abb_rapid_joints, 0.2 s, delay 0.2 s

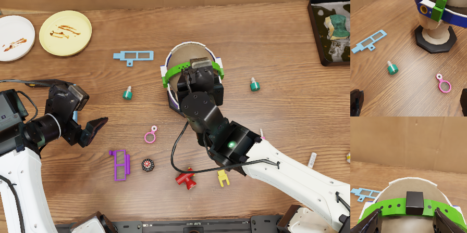R joints 48 84 55 5 38 13, 369 -4 250, 95 13 -29, 14 -99 3, 47. L joints 27 71 59 -53 50 59, 294 250 224, 58 -57 -58, -71 -71 0, 89. Camera 36 34 888, 33 1 -94, -3 -100 -3
T_ROB_R: MoveAbsJ [47.5,83.9,55.1,4.7,38.0,13.4], vmax, fine, tool0;
T_ROB_R: g_MoveTo 46.8;
T_ROB_L: MoveAbsJ [26.8,71.4,59.4,-53.5,50.1,58.8], vmax, fine, tool0;
T_ROB_L: g_MoveTo 89.2;

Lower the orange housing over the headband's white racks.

T_ROB_R: MoveAbsJ [49.1,80.4,53.5,3.1,40.5,15.1], vmax, fine, tool0;
T_ROB_R: g_MoveTo 47.1;
T_ROB_L: g_MoveTo 89.1;
